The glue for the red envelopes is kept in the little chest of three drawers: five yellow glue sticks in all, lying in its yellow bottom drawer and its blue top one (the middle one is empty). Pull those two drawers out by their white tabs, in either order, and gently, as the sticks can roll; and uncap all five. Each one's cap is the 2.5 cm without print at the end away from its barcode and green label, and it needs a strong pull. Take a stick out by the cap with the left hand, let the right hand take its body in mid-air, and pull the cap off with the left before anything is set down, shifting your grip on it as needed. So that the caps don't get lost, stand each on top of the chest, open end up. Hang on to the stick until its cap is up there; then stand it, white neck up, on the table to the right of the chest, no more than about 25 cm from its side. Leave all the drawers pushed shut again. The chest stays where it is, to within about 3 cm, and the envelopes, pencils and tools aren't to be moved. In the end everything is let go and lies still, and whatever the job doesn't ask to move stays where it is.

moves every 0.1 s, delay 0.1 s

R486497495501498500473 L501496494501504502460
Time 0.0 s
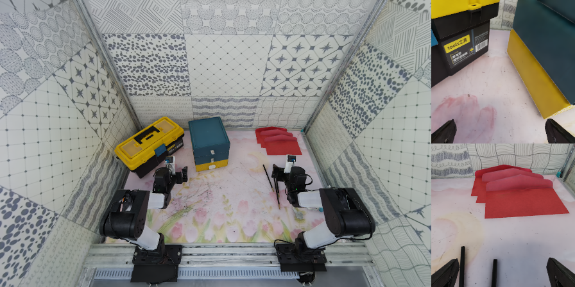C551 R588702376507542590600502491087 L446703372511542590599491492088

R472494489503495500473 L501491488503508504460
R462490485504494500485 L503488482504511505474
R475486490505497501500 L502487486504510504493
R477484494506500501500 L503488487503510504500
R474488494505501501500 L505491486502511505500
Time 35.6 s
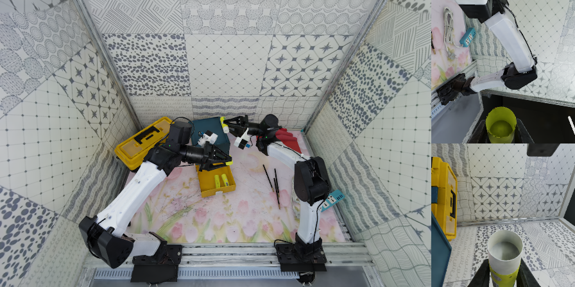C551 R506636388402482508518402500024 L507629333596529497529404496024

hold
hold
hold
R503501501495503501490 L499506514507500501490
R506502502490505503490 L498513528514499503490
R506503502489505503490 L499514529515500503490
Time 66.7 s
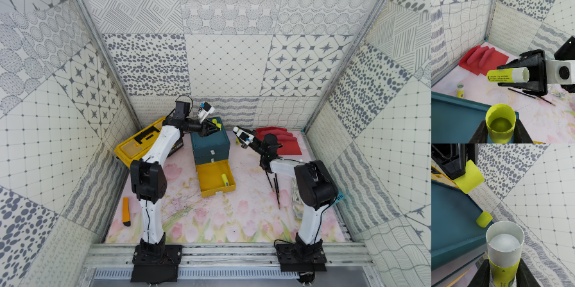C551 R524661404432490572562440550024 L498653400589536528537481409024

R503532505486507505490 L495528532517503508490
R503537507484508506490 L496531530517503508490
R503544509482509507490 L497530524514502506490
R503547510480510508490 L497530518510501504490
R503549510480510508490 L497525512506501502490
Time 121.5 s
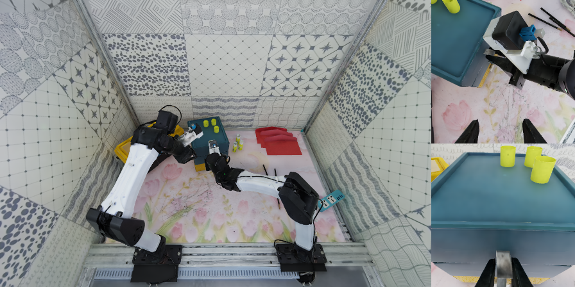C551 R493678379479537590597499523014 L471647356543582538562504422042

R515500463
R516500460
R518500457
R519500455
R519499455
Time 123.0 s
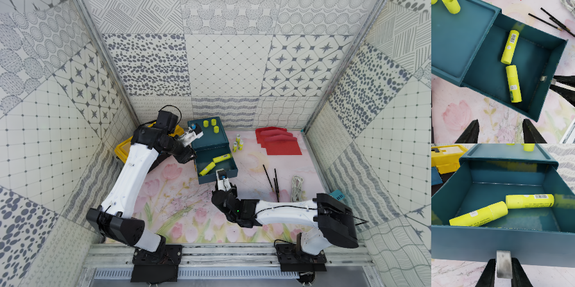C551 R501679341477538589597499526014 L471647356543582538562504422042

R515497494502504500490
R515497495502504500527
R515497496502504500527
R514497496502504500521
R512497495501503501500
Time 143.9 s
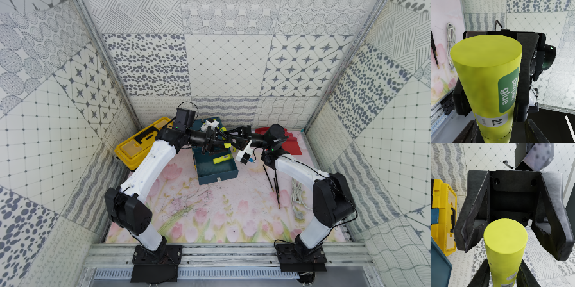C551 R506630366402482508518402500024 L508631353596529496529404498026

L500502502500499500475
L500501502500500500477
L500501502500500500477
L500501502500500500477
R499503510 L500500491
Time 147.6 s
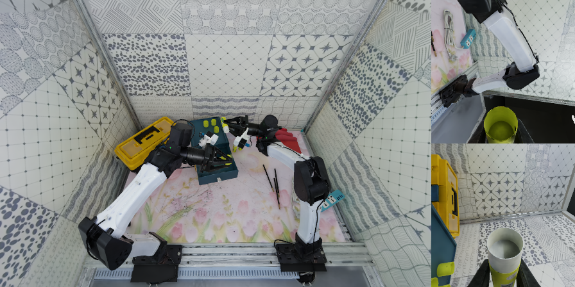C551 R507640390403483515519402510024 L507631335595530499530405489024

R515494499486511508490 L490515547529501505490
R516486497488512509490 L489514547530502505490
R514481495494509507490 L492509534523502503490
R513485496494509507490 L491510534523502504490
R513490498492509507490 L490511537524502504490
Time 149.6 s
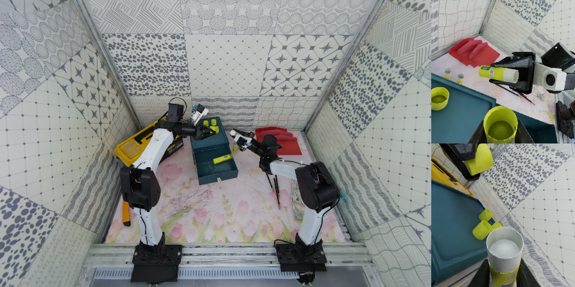C551 R519660397424491565553432552024 L492650389590537525539462416024

R511498497495507507490 L485518537518503507490
R511501498494508508490 L483522537519503508490
R512506500493509508490 L482525536521504509490
R512514502490510509490 L483528535523504509490
R513519503489511510490 L483532532522504510490
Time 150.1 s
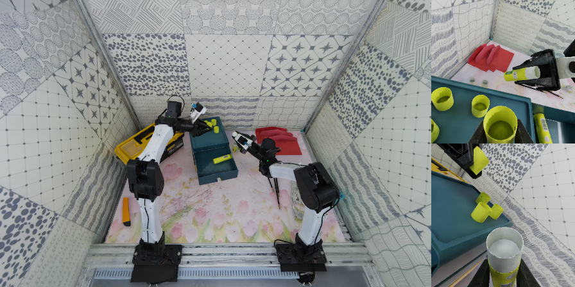C551 R523666399433496574563444554024 L488655402588536529536487408024

R513525505488511510490 L487533523516503508490
R512533506486511510490 L491531517511501506490
R512538506485511510490 L493526513507500504490
R511537506485511510490 L493526511504499503490
R511537505486511510490 L493523511503499502490
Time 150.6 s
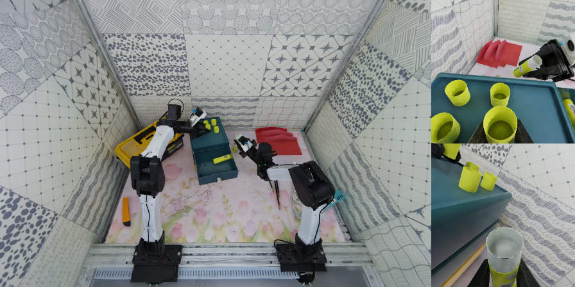C551 R526680402445506584576462553024 L486663405588537530532499405024

R510537505486511511490 L493522511502498502490
R509540504486511511490 L493520510501498502490
R509541504486511511490 L493517509
R508541503486511511490 L493515509501498502519
R507539504486510512490 L493515509500498502519
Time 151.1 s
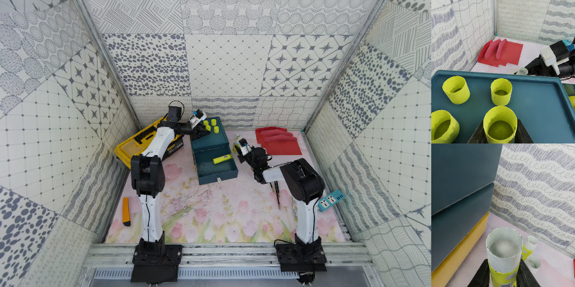C551 R529697405457520588587482546024 L486665405588536530532501405026

R504537503487510512490 L493515509500498502517
R502536503487510513490 L493515508
R500528502492507510490 L490502507
R500522501496504507490 L489487504
R500514501500502505490 L489472495501499503506
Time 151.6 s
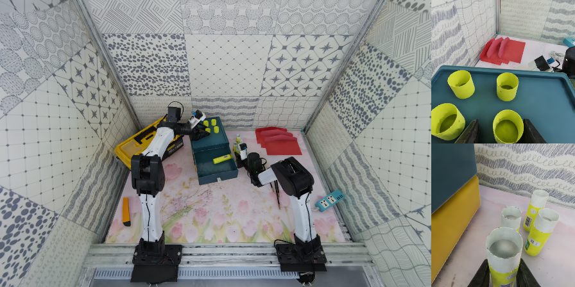C551 R531714405465533588593499537024 L484667407587538532534501406042

R499506502503501504490 L490462486502499504506
R499502502504500503490 L492467470502500507500
R499505500503499501490 L494467457502499510500
R499506498 L495464453504499510500
R499506498 L498468450504499511500
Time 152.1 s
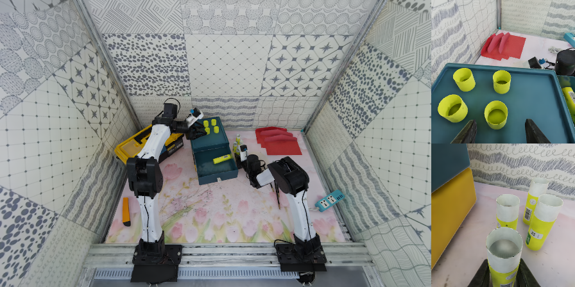C551 R531716406466529589594501535024 L480659400583544534535505406047

R499506497 L500477450502499512500
R499506497 L503487448499499513500
R500506496500498500523 L505494447496499514500
R500506496500498500523 L505496447495498515500
R499506496500498499520 L505498449495498516500
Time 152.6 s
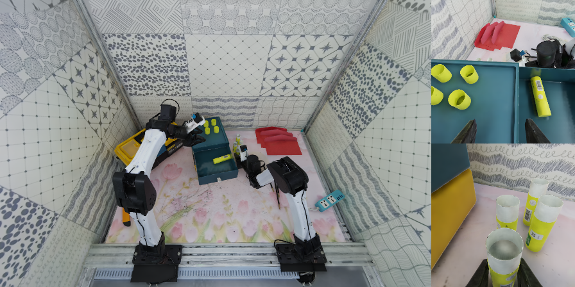C551 R531718406466530589594501535045 L481654383575556534535510407047

R499500497 L507506452493497518500
R499496498 L509514455490496520500
R499495499 L505513467491496516500
R502491492 L505517478490495515500
R505488487 L504518485491495513500
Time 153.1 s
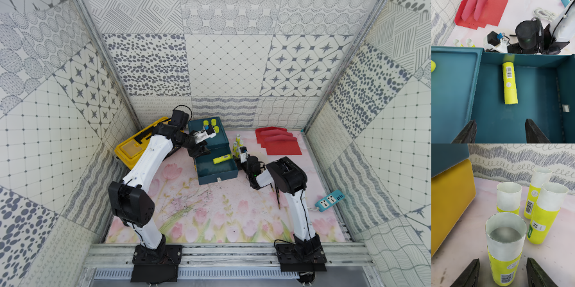C551 R531719405466530589593500536046 L487658369562573529532510406047

R507486484 L505518488491495513500
R503479491503500501500 L505514491493496510500
R502477494503500502500 L505512496493497508500
R502476495504500502500 L503508499495497506500
R502476494504500502500 L505506500496497505500
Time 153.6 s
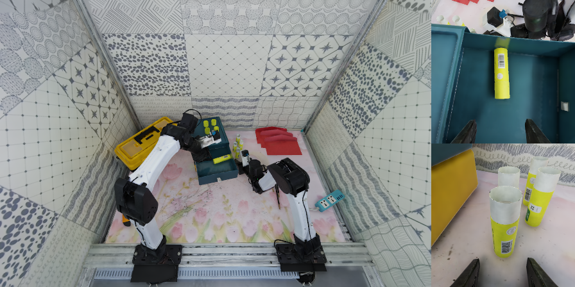C551 R534720399466533588593500536046 L488665368552582525534507406047

R502476496504500502500 L506506498496498505500
R501476497504500502500 L506504497496498505500
R501476497504500502500 L505503498497498504500
R501477496504500502500 L505503498496498504500
R501478497504500502500 L504502497497498503500
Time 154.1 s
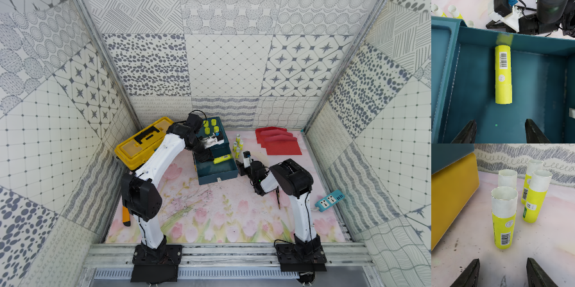C551 R535718396466533588593500536046 L490668369547585522535505406047

R500480499504500502500 L504500497497499502500
R499481502504500502500 L502498496
R498481503504500502500 L502497496
R498482503504500502500 L502496496
R498482503504500502500 L502495496
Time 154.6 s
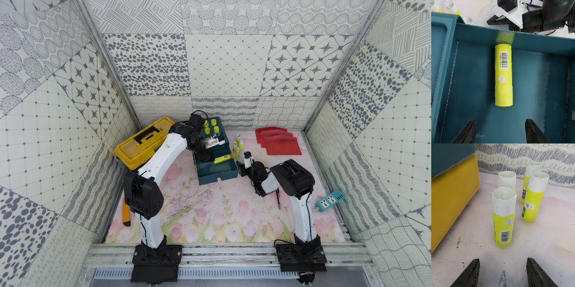C551 R535717395466532588593500536046 L490669369546586521535504406047

R498484502503500502500 L502496496
R499490501 L501498497
R499497500 L500500498
hold
R500503499
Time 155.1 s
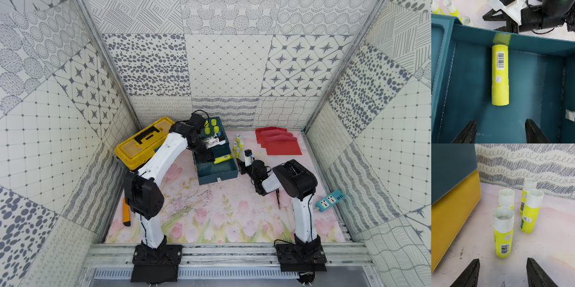C551 R535712396465529589593500536046 L491668368545587520536503407047

R500503499
R500503500
R500503500
R500502500
R500503500
R500502500
R500502500
R500502500
R500502500 L504510502
R500502500 L507521504
R500502500 L510530505500499500500
L510534505
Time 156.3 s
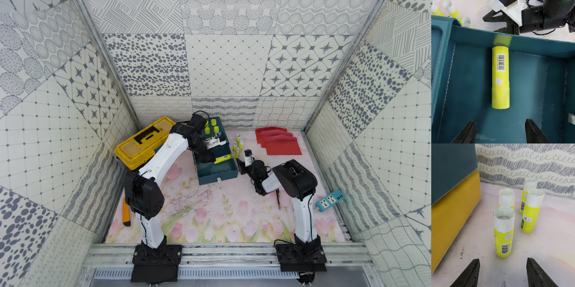C551 R535713396465529589593501536046 L492672368545587520535503406047

L510530507
L509524507
L507520507
L506518505
L504513504
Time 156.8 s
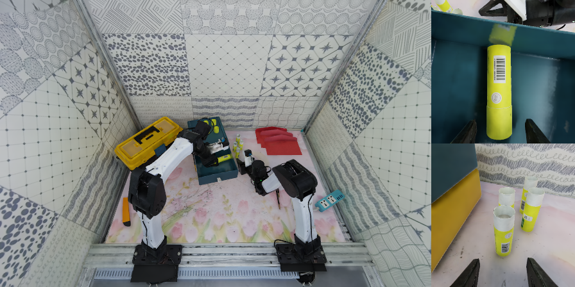C551 R535713396465529589593501536046 L495681370545587520536503407047

L502510502
L501506501
L500506499
L499506498
L499507498
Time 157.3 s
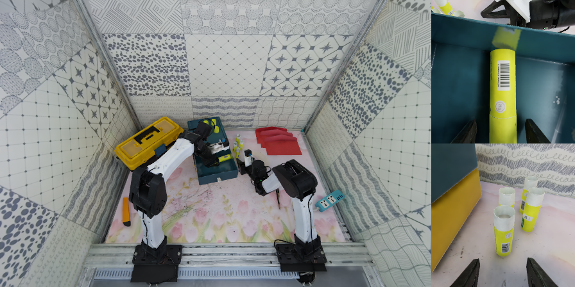C551 R535713396465529589593501536046 L496682371545587521536504407047

L499505498500500501460
L500502499500500500460
L500501498500500500473
L499501498500500500477
L499501498499500500477
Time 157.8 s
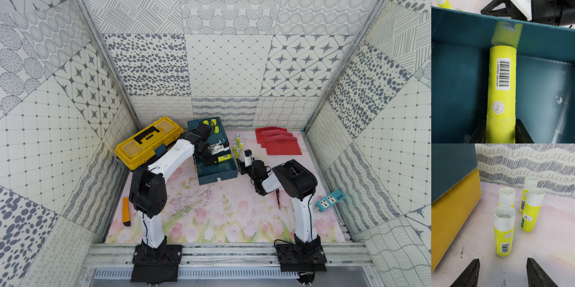C551 R535713396465529589593501536046 L496683371545586522536504407025

L499501498499500500477
R500497500501500499500 L495491495
R500493499502499498500 L490480492
R500474495508497494500 L483467488
R499454492514495490500 L478454485
R499437486520494487500 L475442485
R498429484523493485500 L473434487503499497490
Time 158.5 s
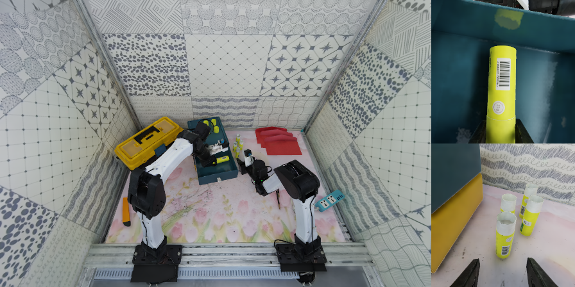C551 R535705394464524590592492539046 L492678367543589518537501407025

R498437482522493485500 L480441489500497492490
R499445481521494485500 L488452488496496488490
R500459483517495487500 L495466490494496488490
R499460482517495487500 L501469491492494486490
R499457480518494487500 L505467493491492483490
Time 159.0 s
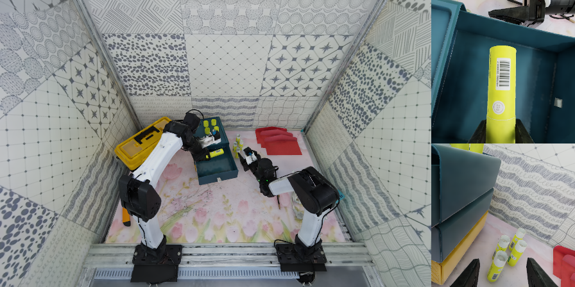C551 R534686389460510591586469541046 L487665365548586517542494410025

R499462482516495489500 L505470496493493484490
R499459480517495489500 L507470497492492482490
R498459479518494488500 L509469497491491481490
R499469481515495490500 L508470497493492483490
R498466480517495489500 L509468497492491482490
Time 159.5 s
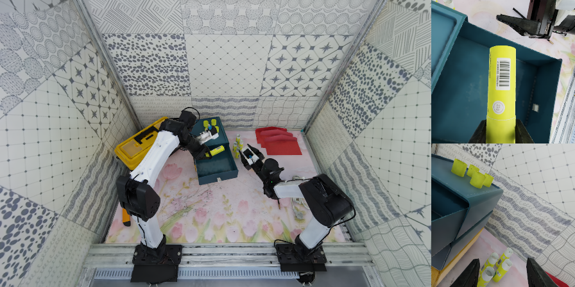C551 R533671383454497589578451539046 L489661363559580512550475417025

R497466478518494487500 L511465497492490480490
R495461474521494485500 L513462497491489478490
R494457473523493485500 L515460496491488476490
R493462473523493484500 L516459495491487476490
R493468475522493483500 L516458495491487475490
